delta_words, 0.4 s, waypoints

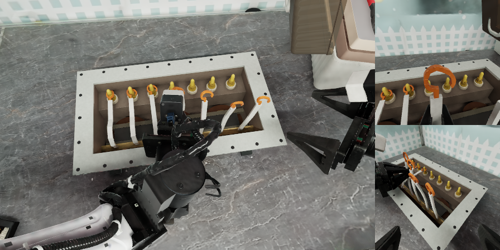R 204 357 185, -75 35 56, 60 1 80, 93. L -17 414 226, 4 18 98, 100 0 -4, 10. Camera 565, 1 91 42, 100 -1 0

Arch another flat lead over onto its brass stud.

R right 1 down 1 tipaway 0 L left 6 down 30 away 10 tipnear 23 cw 1 close 10
